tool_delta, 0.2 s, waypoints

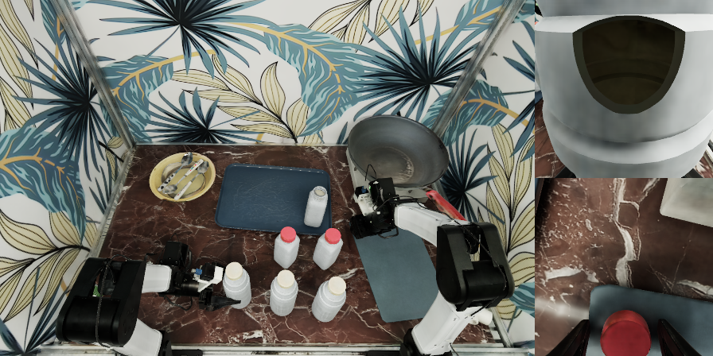R 308 865 472, -9 94 32, 96 0 26, 61. L -73 807 262, 99 14 -4, -4 0 -100, 59. Camera 884, 1 79 61, 100 -1 0

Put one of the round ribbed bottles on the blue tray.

R500499477500500501501 L501500500501501500459
